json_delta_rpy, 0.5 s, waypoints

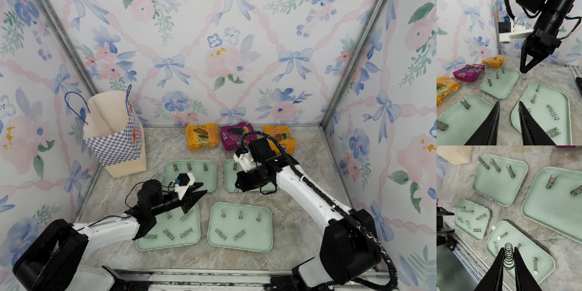R 307 -121 165, 24 47 -85, 41 -84 -35, 17. L 290 15 175, 44 -88 -18, -89 -45 -1, 30. Camera -103 -56 878, 64 1 -76, -3 -100 -3

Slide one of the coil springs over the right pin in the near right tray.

{"right": {"position": {"x": -21.6, "y": -59.5, "z": -10.0}, "rotation": {"roll": 1.0, "pitch": 3.8, "yaw": -9.8}, "grip": 0.00}, "left": {"position": {"x": -5.9, "y": 4.2, "z": -24.0}, "rotation": {"roll": 3.5, "pitch": 3.3, "yaw": -0.3}, "grip": 0.33}}
